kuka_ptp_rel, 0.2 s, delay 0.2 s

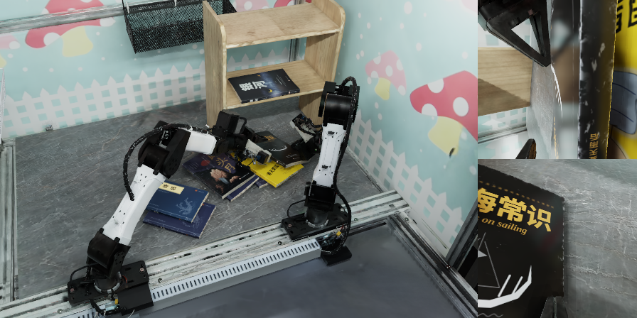R joints -37 98 27 21 -47 -46, 325 -394 30, 79 32 -53, 42 -91 8, 0. L joints -53 147 108 12 25 98, 345 -275 55, 15 -89 -43, -15 41 -90, 34. Camera -726 236 1018, 70 -28 -66, -36 -93 1

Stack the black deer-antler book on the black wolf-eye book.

R: PTP_REL {A1 0.29, A2 -2.25, A3 1.33, A4 -3.35, A5 0.21, A6 0.35}
L: PTP_REL {A1 0.03, A2 -0.26, A3 -1.16, A4 2.06, A5 0.10, A6 -0.05}
L: GRIP(0.0)
